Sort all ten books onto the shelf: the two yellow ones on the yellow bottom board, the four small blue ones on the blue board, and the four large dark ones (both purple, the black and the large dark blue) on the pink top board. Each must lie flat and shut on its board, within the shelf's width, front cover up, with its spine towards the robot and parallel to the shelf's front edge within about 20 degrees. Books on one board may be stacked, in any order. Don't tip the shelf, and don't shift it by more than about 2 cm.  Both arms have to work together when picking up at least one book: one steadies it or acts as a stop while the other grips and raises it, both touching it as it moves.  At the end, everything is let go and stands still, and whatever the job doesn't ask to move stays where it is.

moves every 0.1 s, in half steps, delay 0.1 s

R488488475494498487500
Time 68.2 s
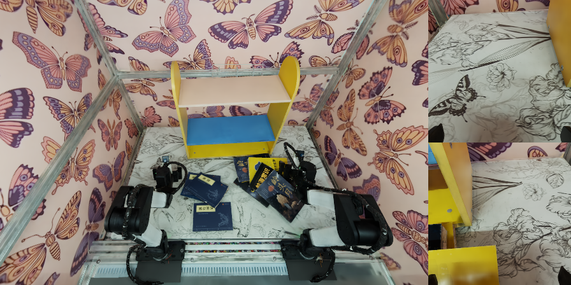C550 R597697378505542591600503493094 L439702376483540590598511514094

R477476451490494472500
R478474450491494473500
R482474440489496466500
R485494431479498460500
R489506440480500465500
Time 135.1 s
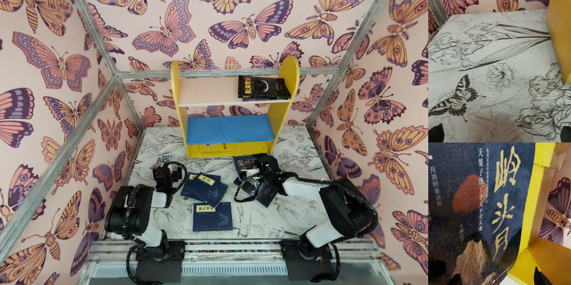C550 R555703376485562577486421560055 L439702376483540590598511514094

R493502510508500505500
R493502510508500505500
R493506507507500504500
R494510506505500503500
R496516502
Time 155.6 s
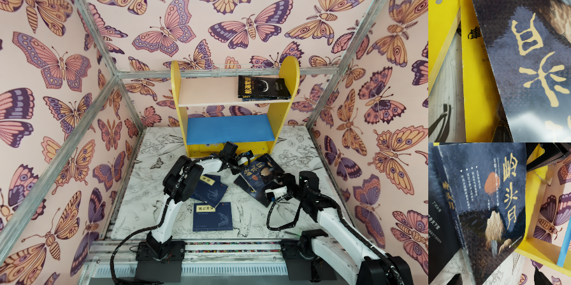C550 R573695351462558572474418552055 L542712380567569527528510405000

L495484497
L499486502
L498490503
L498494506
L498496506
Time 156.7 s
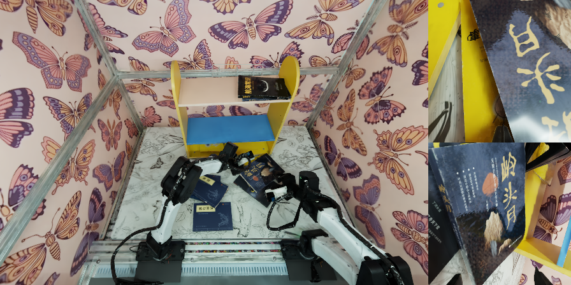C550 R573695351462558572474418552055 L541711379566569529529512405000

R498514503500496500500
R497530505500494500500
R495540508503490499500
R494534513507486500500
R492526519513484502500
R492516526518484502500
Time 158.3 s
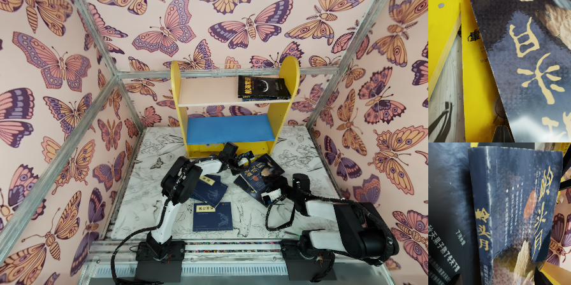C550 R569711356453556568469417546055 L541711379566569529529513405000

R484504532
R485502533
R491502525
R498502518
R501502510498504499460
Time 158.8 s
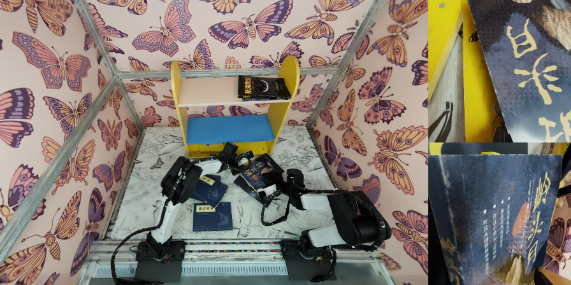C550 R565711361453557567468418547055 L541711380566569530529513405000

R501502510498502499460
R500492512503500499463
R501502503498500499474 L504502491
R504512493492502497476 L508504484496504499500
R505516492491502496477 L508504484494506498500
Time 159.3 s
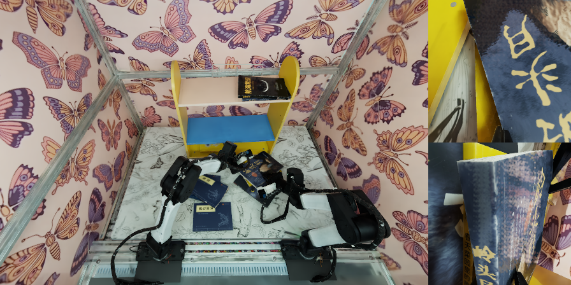C550 R565709363453554570469416545024 L540710382565569533531515406000

R508512488494502498477 L507504486496506499500
R510512485494502501490 L507504486496506499500
R515496477506502509490 L505502489496506499500
R518482469515500517490 L501502491494504498500
R514466471522500521481 L474482492496504499500
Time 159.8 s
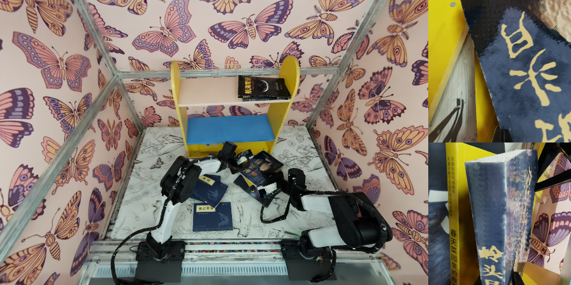C550 R565706363452550572471413540020 L540710382565569532531514406000

R506458480521500523484 L444462502
R502442487521500523487 L417440506
R499412497528498523487 L404424509506494502500
R498416503526498519488 L422446516506492502500
R498426511526496515490 L449478517505492503500
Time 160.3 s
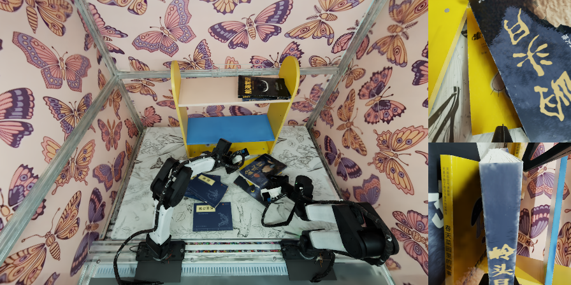C550 R566699359447534578483406530013 L533700376569568526526510404000

R498446513521498509490 L470508516503494507500
R500452514520498506490 L472524517500492507500
R500452514521498504490 L475520520503492507500
R500452514521498504490 L476518522504492505500
R500454514519498503490 L480514520504492505500
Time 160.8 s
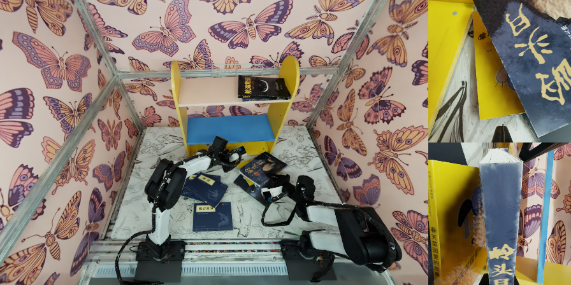C550 R566697359446531578487405528013 L530698376569568526526510404000

R500458512518500502490 L483508522505492503500
R500466512516500501490 L490506520505494503500
R499470509513500502490 L494504513
R500480507509500501490 L498504506
R499488504 L499504504
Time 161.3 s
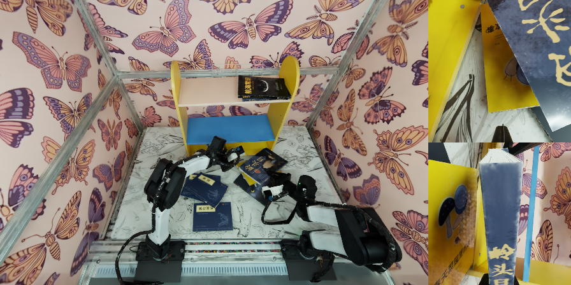C550 R566692360445524580488403521013 L528698378567569529528512405000

R499494504 L501504503
R502496504 L502506501
L502506501
L500502500
L500500500
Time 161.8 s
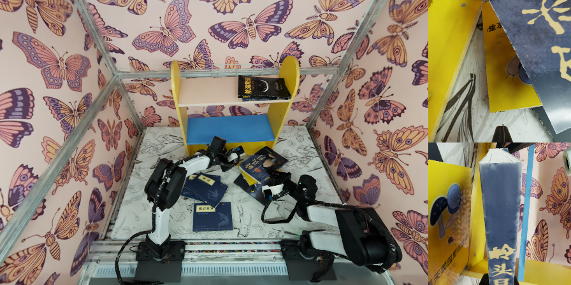C550 R566691360445523580488403520013 L528699378566569529529512405000

hold
hold
R500476486 L478486486500490500500
R499450468 L454474472499480502500
R500432457 L434460459499472502500
R499466466491502499490 L450444474504476498500
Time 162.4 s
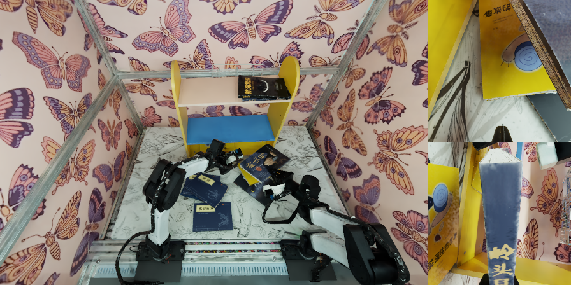C550 R566686359445520581488402516013 L525702376564571529531511405000

R494494472477506499490 L451434480505474496500
R488506475469512499490 L443446474502470497500
R481488474472516499490 L427456462498466499500
R492482483482514498490 L445460471498474499500
R497474493484520499490 L445456474500472500500
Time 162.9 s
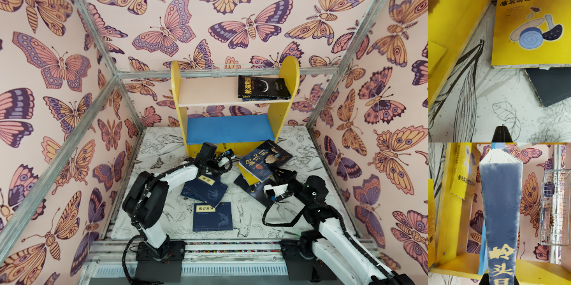C550 R562668352445515582490401511013 L513693369558570541546513412000

R498478499482524498490 L438462467497470501500
R491462496485526497490 L424468452493466503500
R497472498488522497490 L438472464494474501500
R505458503492526497490 L463482480497482501500
R504456505492528497490 L480500490494488501500
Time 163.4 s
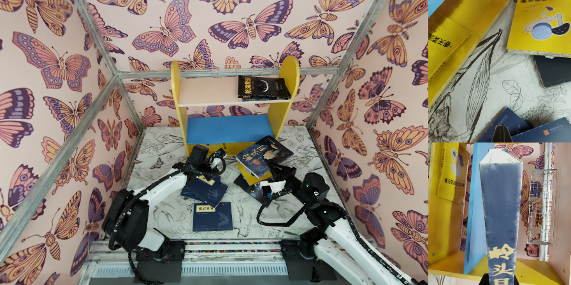C550 R558657350450516585492401514013 L503685364552569550559514420000

R496442507493530496490 L488508490493492503500
R498458506495524497490 L490504489494494501500
R504458512495528497490 L492502490
R503458514493528496490 L497500491
R495442516496530495490 L497496493
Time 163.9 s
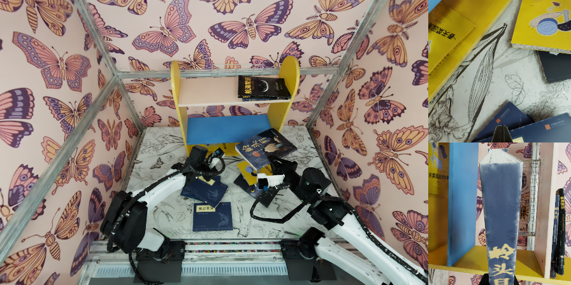C550 R555644349459515590494401514013 L501686363549571551562513422000

R497452512498524496490 L501494496
R501458517498526496490 L501494498
R501454517496528495490
R490438520497528493490
R495454516498522496490
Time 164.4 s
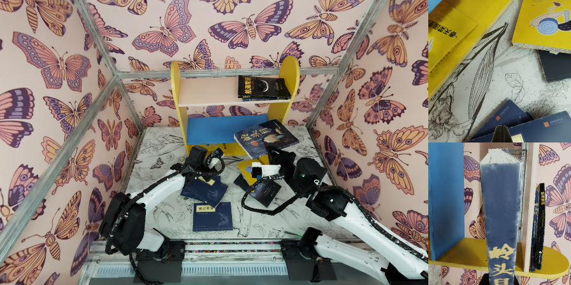C550 R550630352468515594495401514013 L501685363548571551563513423000

R500456519499524494490
R499460521497524493490
R485446526495524492490
R490462520497520493490
R494462520497522493490
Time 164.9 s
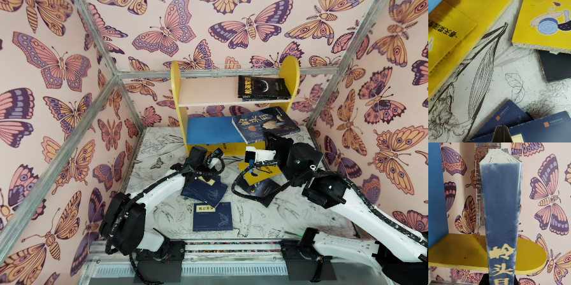C550 R546615355477512596499401512013 L501685363548571551563513423000

R493464522497522491490
R483450530497524491490
R487468523497518491490
R489472524495520490490
R489470528493520488490
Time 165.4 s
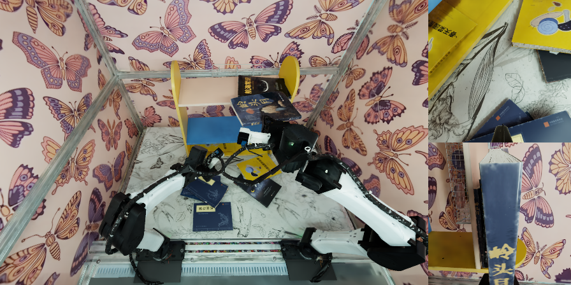C550 R543602360485509599501400509013 L501685363548571551563513423000

R479456536495522490490
R483476527495518490490
R489492538493518486490
R494498553491516485490
R492498557493516486490
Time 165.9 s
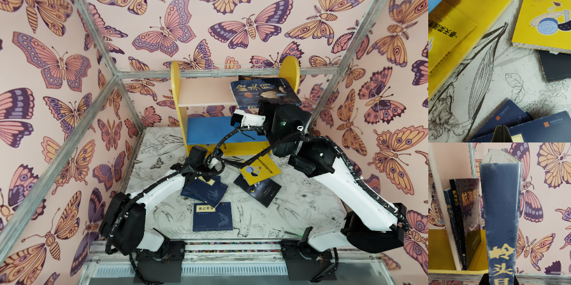C550 R540589366493507600503400507013 L501685363548571551563513423000

R502522570493512486490
R507544576489508483490
R510552588489504483490
R498544568492500487490
R492542567495496490490
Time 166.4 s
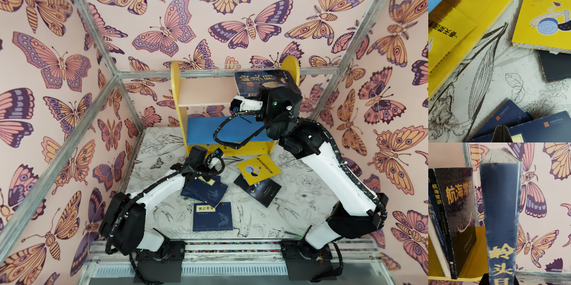C550 R543590380501509600501400509013 L501685363548571551563513423000

R493536572497496493490
R499536583499496494490
R502552592497498493490
R497558584497498493490
R492546559499496494490
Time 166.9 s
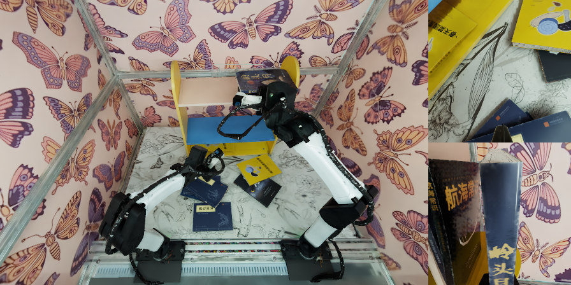C550 R546596394501511599500401511013 L501685363548571551563513423000

R491550547501496496490
R490552541
R494552539
R496546528499500494514
R497538519
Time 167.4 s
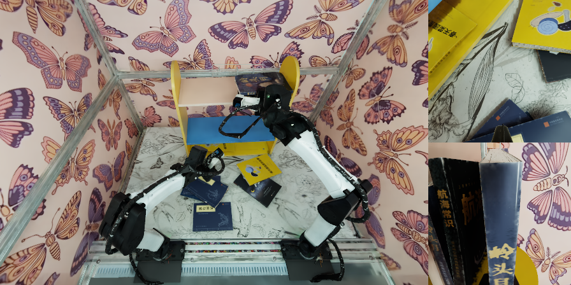C550 R547604401499512599500401512014 L501685363548571551563513423000

R494538513
R496542509499502494491
R499534509494502494512
R503526507493502496515
R504522505492502495532
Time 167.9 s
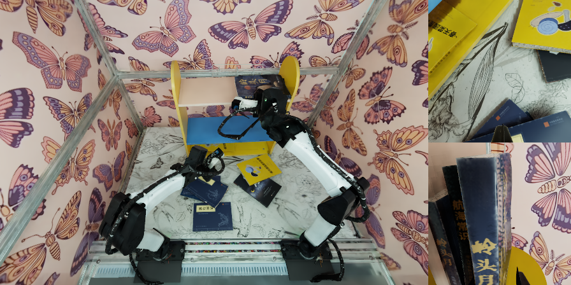C550 R546607403499511599500401511032 L501685363548571551563513423000

R503524507489502495522
R502528508487502494532
R501538510483502494522
R497556515478502490524
R495566516476502489514
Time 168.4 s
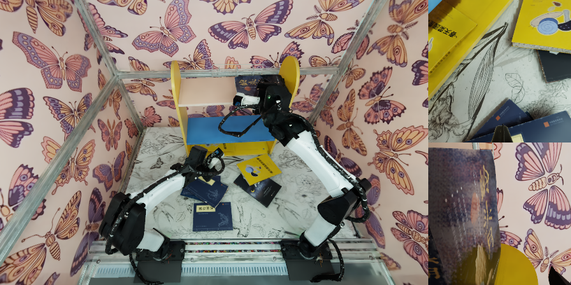C550 R547603403499508600502400508078 L501685363548571551563513423000

R494572517476502489507
R492574516477502487500
R492572516477502487500
R494568517479502489500
R494566517479502489500
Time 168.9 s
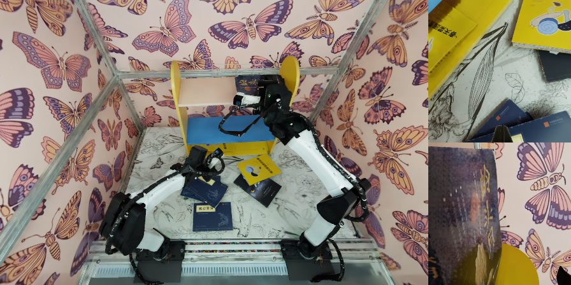C550 R547603403499510599503401510091 L501685363548571551563513423000

R494560513483502489500
R498542506487502491500
R503520499493502496500
R503510499
R503506499
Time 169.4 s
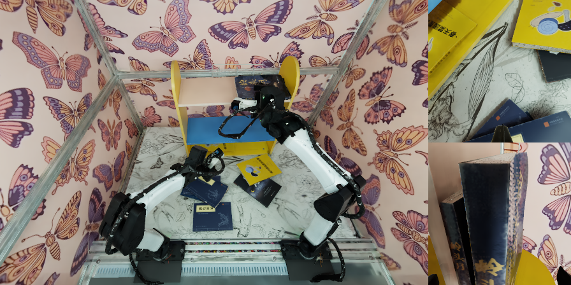C550 R546611405499518598498402518091 L501685363548571551563513423000

hold
hold
hold
hold
R499504497
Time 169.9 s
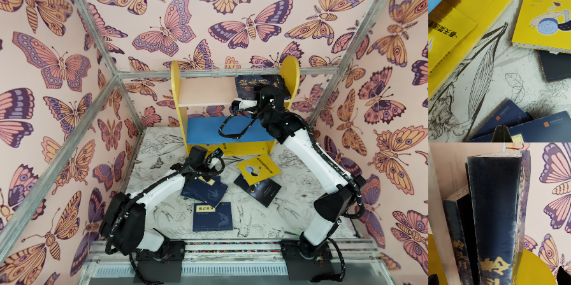C550 R546611405500519598498402519091 L501685363548571551563513423000

R500506493
R499508483
R501502472
R505480453508498505500
R507456435513498509500
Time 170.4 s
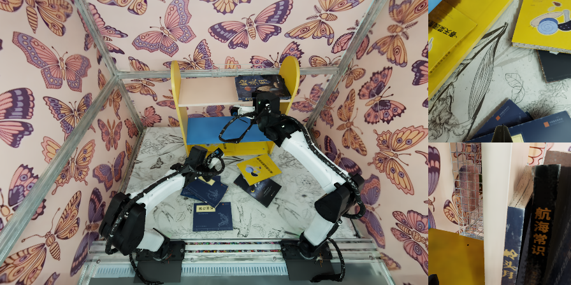C550 R547620405502524597495403524092 L501685363548571551563513423000

R504456424512498508500
R501458429512498508500
R501460448512500508500
R502464463510500507500
R501468472508500505500
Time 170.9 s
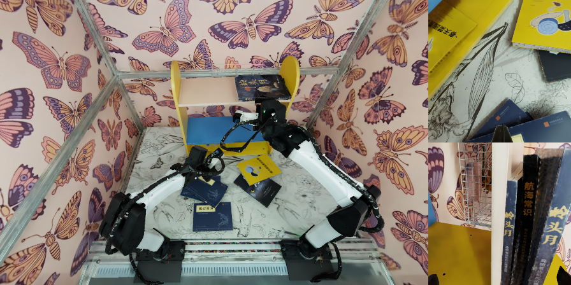C550 R547618394501522598495403522092 L501685363548571551563513423000

R505468477508500505496
R509462479508498505500
R516454479507498504490
R520452480506498506492
R522450481504498505488
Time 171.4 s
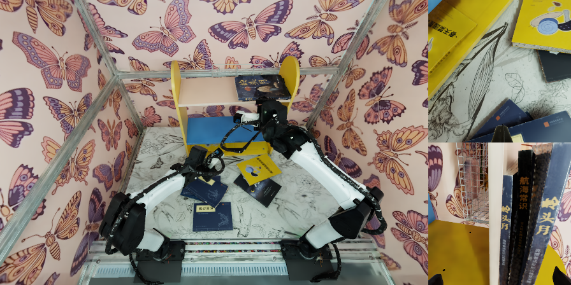C550 R548617393502521598496402521085 L501685363548571551563513423000

R525442480504496505491
R519444482506496506472
R512452482506496506476
R505462482506494506488
R504464483507494504500
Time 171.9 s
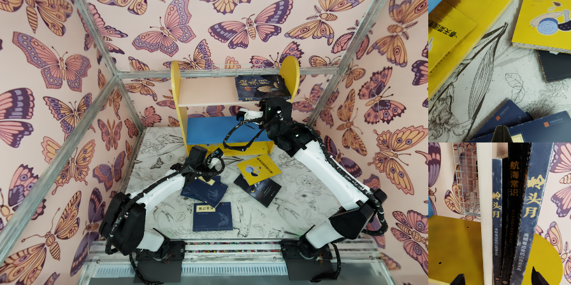C550 R551614392503523597496403523051 L501685363548571551563513423000

R504462483507494504500
R504462483507496504500
R504464486507496504477
R504472491505498503477
R501488496503498502488
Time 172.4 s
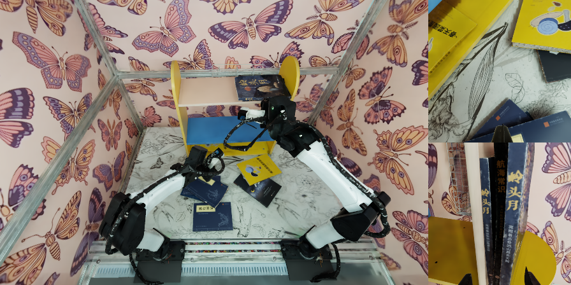C550 R551610390500520598497402520034 L501685363548571551563513423000

hold
R498508503
R499508504
R499508504498502499479
R499508504498502499479
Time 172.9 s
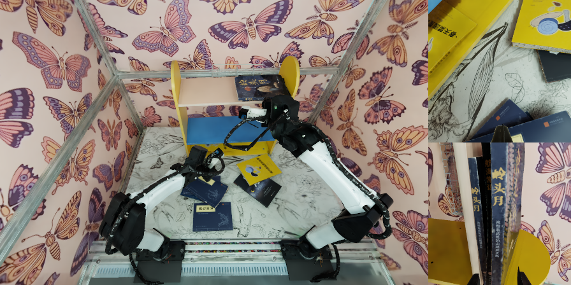C550 R551609390499519598498402519023 L501685363548571551563513423000

R498508503498500499490
R498508503
R498508503
R498508503
R498506503
R498508503
R498506503
R498506503
R498506503
R499506502
R499506502
R499506502
R499506502
R499506502
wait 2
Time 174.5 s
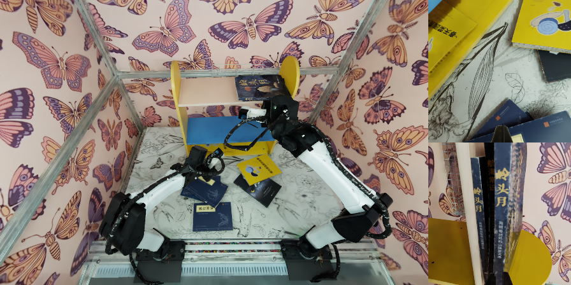C550 R551609390500520598498402520005 L501685363548571551563513423000

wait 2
R500498512
R499498523
R498496529
R498486529
R497472522506498502500
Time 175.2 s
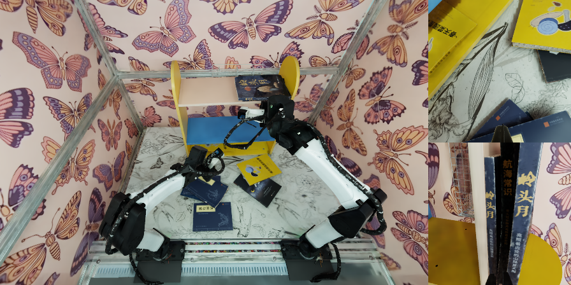C550 R551613394501523597497403523005 L501685363548571551563513423000

R499464521508498503500
R499464521508498503500
R497470522508498503500
R499472523506498502500
R500474526506500502500
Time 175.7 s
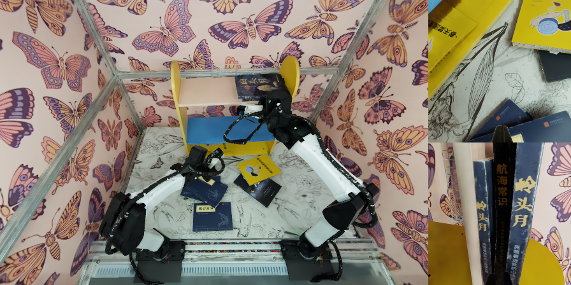C550 R551613399501523597497403523005 L501685363548571551563513423000

R499472528505500503500
R500474526505498503500
R500476519505498503500
R500478514
R500478507
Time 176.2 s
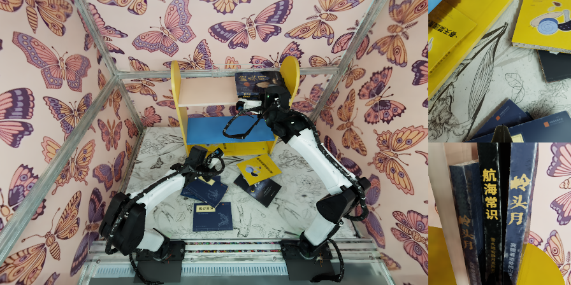C550 R550612405501522598497402522005 L501685363548571551563513423000

R499480504
R501478472
R503476447
R504478438
R508470429
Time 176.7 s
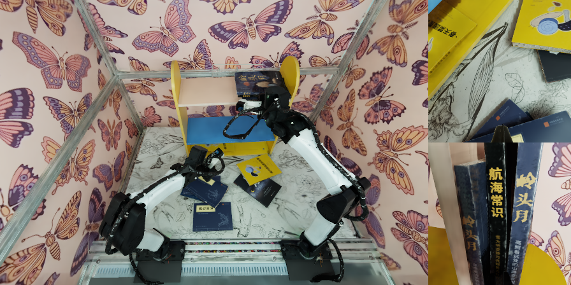C550 R551614403500523597497403523005 L501685363548571551563513423000

R506458432508502503500
R510458437508502503500
R510464444507502504500
R512472453505502503500
R508474458505502503500
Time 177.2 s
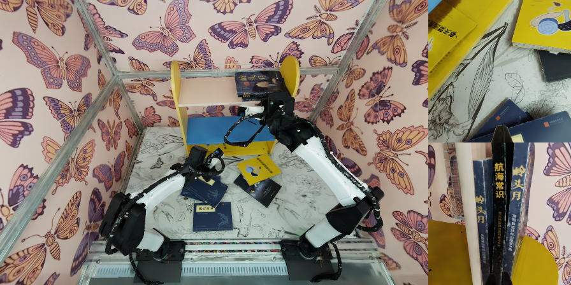C550 R551611395500522598496402522005 L501685363548571551563513423000

R506474461505502503500
R506474461505502503500
R507474459504502505500
R509474461504504505500
R509474468504504505500
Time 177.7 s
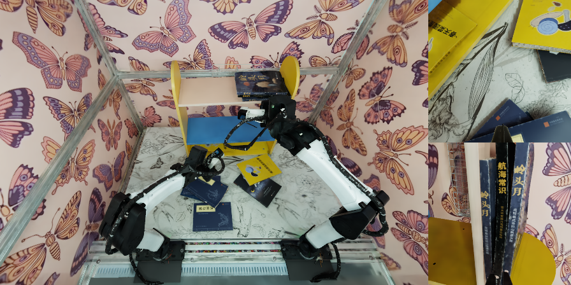C550 R551611391500522598495402522005 L501685363548571551563513423000

R510474473504502505500
R510478478504502505500
R509476479505502503500
R509476479505502503500
R509476479504502505500
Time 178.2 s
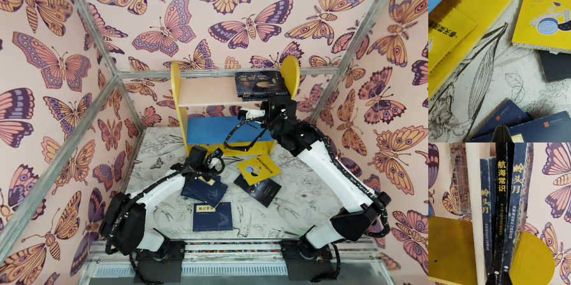C550 R551611390500522598496403522005 L501685363548571551563513423000

R508478481504502505500
R504484486
R502492494
hold
hold
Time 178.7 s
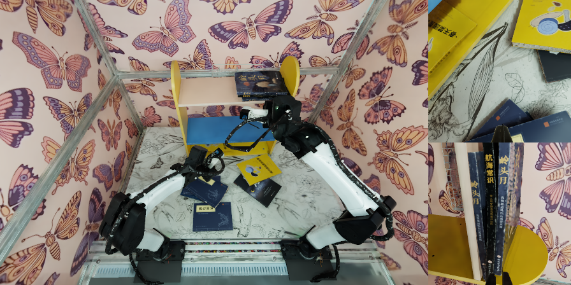C550 R552607387501520598498402520005 L501685363548571551563513423000

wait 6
R503528492498496499509 L523508513496508502500
R508556484497492498509 L546516528491516503500
R514578475494488498505 L567520539488524504500
R516572472497484501510 L574518536488528504500
R515558474499484504510 L575518528488530504500
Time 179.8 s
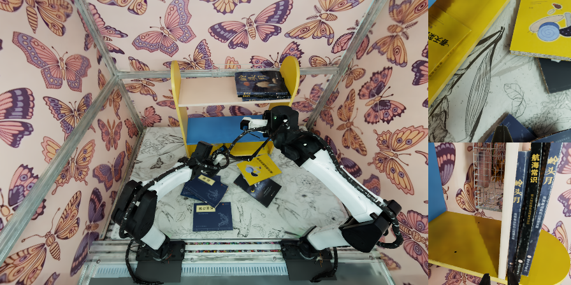C550 R553620384499527596494404527015 L508688369550574546558510419000

R517554478502484504505 L571520523485530505500
R514556478502484504509 L571522520483530508500
R513564480501482503509 L569526519482530510500
R511564479500482500506 L568528516482530510500
R510564480500482500510 L566530512481530511500
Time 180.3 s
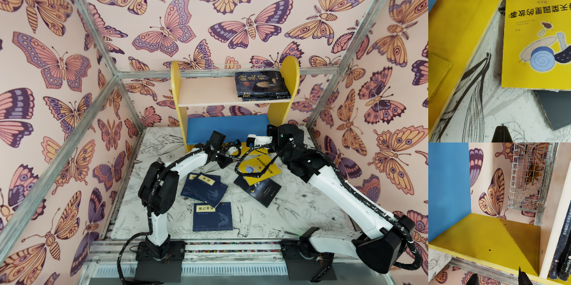C550 R558636377492532594492405531030 L523692379555577533544507411000

R510564478500480500510 L564534511480530513500
R510564478502480501505 L563534510480530513500
R510566478500480500510 L536528492482522512500
R507566478501480498510 L509524475483514511500
R507566478501480498505 L491518466485508509500
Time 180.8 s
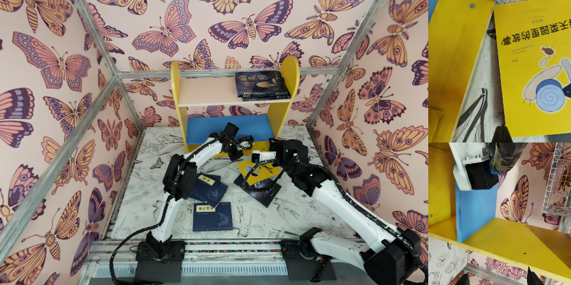C550 R562652371484538591489407536046 L536696387555581521531504405000

R508568477501480498507 L493508474490506505500
R510568478501480498507 L497504479492506502500
R508566477501480498500 L498502482492504502500
R507568478501480498500 L500502486494504501500
R508568477501480498500 L501500491
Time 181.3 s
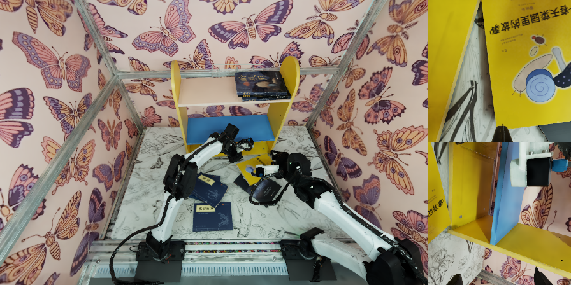C550 R566669365478543588484410540055 L535697384553583516528500404000

R507564478501480498500 L501498496
R503542485506482499500
R498532489506484499500
R497526491507484500500
R499528490506486499500
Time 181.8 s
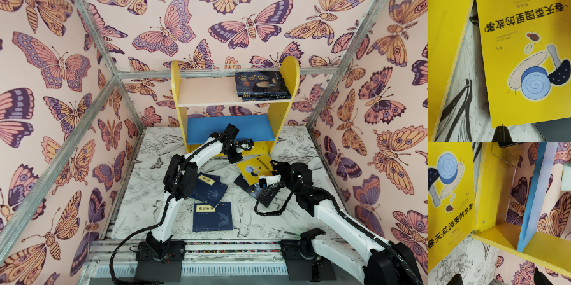C550 R568682361472546584481411542055 L535698383553584514527499404000

R502528489504488498500
R501520491504490498500
R500516493506490499500
R502516494506490499500
R502518494504492498500
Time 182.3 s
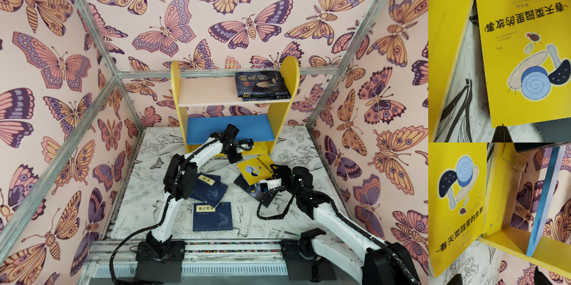C550 R569687359469547583478412542055 L535698383553584514527499404000

R502516494503492499500
R500516493503492499500
R501514496503492499500
R498510496503494499500
R498506499503494499500
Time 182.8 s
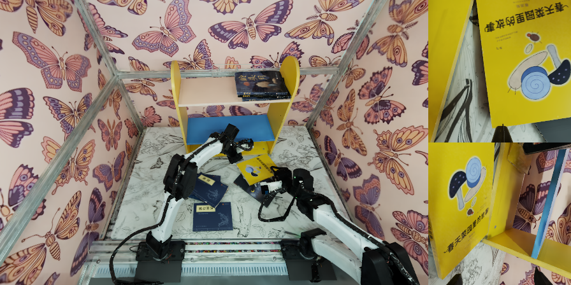C550 R569689359468547582478412542055 L535698383553584514527499404000

R499506497503494499500
R499508497
R499508497
R499506497
hold
